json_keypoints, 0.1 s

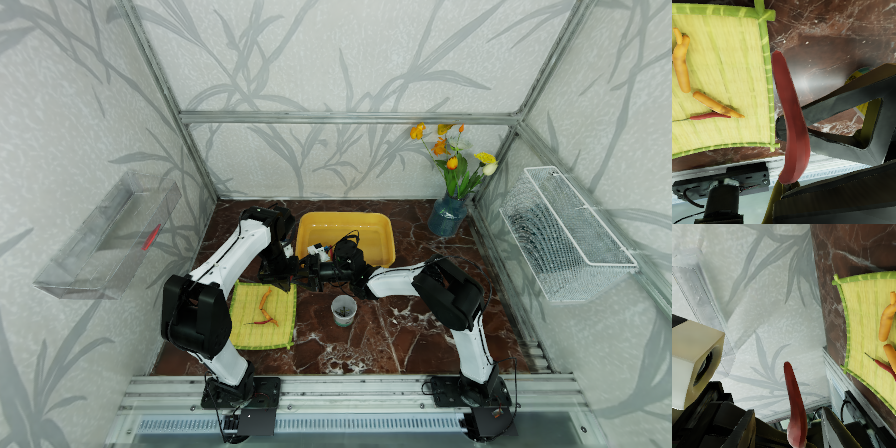R 273 184 164, 0 99 -13, -22 -12 -97, 43. L 232 192 166, -20 -16 -97, 1 -99 16, 2. Camera -128 59 868, 64 -1 -76, 0 -100 0
{"right": {"points": [273.5, 64.9, 179.1, 279.9, 187.9, 194.3, 266.2, 180.0, 133.4]}, "left": {"points": [255.7, 211.5, 281.6, 231.8, 181.0, 167.5, 231.6, 203.1, 163.8]}}

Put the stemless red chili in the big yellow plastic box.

{"right": {"points": [273.1, 72.6, 173.2, 279.8, 195.5, 185.9, 265.2, 187.5, 128.1]}, "left": {"points": [255.7, 211.5, 281.6, 231.8, 182.2, 167.3, 231.6, 201.9, 164.0]}}
